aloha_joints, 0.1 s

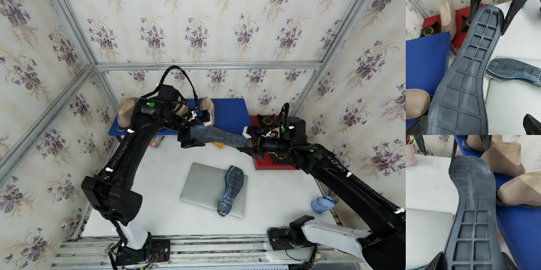R joints 16 69 59 -22 -35 -39, 302 -104 283, 50 76 -42, 86 -39 32, 54. L joints -22 103 114 -72 44 68, 331 50 317, 9 -77 -64, -97 8 -23, 94. Camera -74 83 789, 64 -6 -76, -8 -100 1
[-0.380, 1.799, 1.988, -1.249, 0.762, 1.186, 1.00, 0.287, 1.197, 1.037, -0.392, -0.605, -0.679, 0.57]

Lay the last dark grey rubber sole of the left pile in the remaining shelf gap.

[-0.289, 1.529, 1.659, -1.028, 0.566, 0.807, 1.00, 0.455, 1.106, 1.285, -0.748, -0.190, -0.363, 0.14]
